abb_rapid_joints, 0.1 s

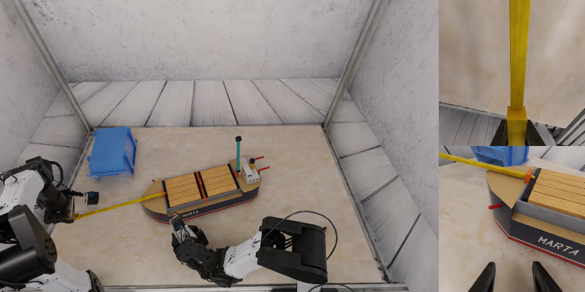R joints 76 104 38 35 35 16, 197 77 62, 73 53 -43, 61 -79 6, 43. L joints 28 90 68 -68 -1 101, 236 437 102, 0 1 -100, -96 -29 0, 16. Camera -136 -49 865, 66 -1 -75, -2 -100 -1
T_ROB_R: MoveAbsJ [76.4,104.3,37.8,34.9,35.5,15.6], vmax, fine, tool0;
T_ROB_R: g_MoveTo 42.6;
T_ROB_L: MoveAbsJ [28.3,90.1,67.9,-67.9,-0.5,101.4], vmax, fine, tool0;
T_ROB_L: g_MoveTo 15.8;

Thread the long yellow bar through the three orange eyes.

T_ROB_R: g_MoveTo 42.9;
T_ROB_L: MoveAbsJ [27.5,90.1,68.0,-67.9,-0.5,100.7], vmax, fine, tool0;
T_ROB_L: g_MoveTo 0.0;
